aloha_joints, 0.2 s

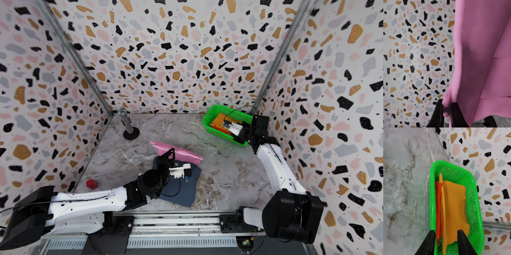R joints -9 79 63 -24 -23 -67, 403 -299 234, 76 28 -59, 64 -46 61, 25. L joints -68 75 36 35 -49 87, 254 16 254, 95 -31 -6, -5 3 -100, 9. Camera -56 -59 798, 64 -2 -77, -1 -100 1
[-1.186, 1.314, 0.623, 0.604, -0.862, 1.516, 0.10, -0.152, 1.385, 1.100, -0.411, -0.400, -1.161, 0.27]

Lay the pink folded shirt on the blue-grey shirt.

[-1.245, 1.234, 0.625, 0.214, -0.920, 1.258, 0.00, -0.152, 1.385, 1.100, -0.411, -0.400, -1.161, 0.28]
